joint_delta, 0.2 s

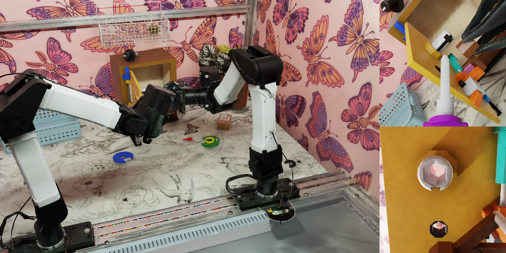R joints 13 102 43 56 -63 88, 358 -68 206, 25 97 -1, -1 -1 -100, 21. L joints -76 84 51 5 -67 18, 235 -4 239, 97 -12 -20, -22 -69 -69, 28. Camera -685 148 715, 82 -26 -51, -30 -95 0

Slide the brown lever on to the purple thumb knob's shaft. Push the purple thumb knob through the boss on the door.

R520501522508514500479 L500500500500500500472
